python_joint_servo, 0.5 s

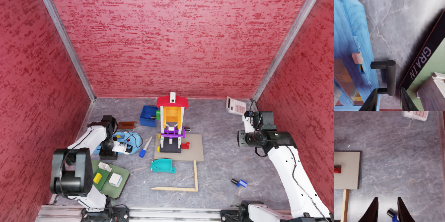R joints 0 66 66 -58 -1 0, 288 -304 227, 53 0 -85, 0 -100 0, 27. L joints 2 93 60 -56 -6 92, 276 334 71, 2 12 -99, -100 1 -2, 35. Camera -122 37 898, 65 1 -76, 2 -100 1
right.servo_j([0.000, 1.153, 1.157, -1.012, -0.012, 0.001])
right.gripper.move(0.027)
left.servo_j([0.033, 1.618, 1.048, -0.980, -0.113, 1.614])
left.gripper.move(0.035)

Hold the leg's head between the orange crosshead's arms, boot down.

left.servo_j([0.031, 1.622, 1.045, -0.982, -0.107, 1.615])
left.gripper.move(0.034)
